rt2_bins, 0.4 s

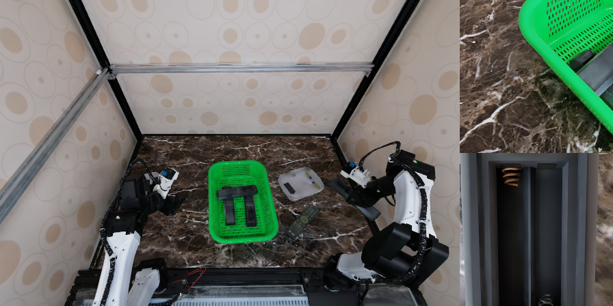R 232 -396 203, 24 19 -95, 57 -82 -2, 47. L 248 245 223, 68 -46 -57, -56 -83 -1, 72. Camera -129 65 881, 65 -1 -76, -1 -100 1

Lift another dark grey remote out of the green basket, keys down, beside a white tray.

0 128 112 95 130 130 101 250 128 128 128 128 128 128 56
